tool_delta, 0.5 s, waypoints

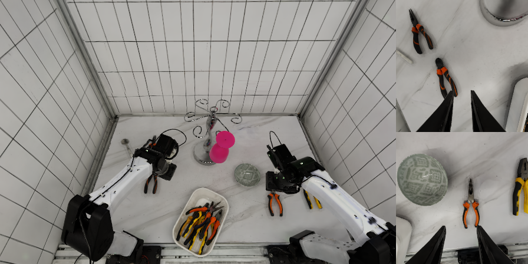R 301 754 355, 4 97 25, 99 -1 -14, 50. L -146 757 425, 0 94 35, 91 15 -38, 28. Camera 884, -1 76 65, 100 1 0

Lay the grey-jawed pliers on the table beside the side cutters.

R500500500500500500501 L434621459479492536507
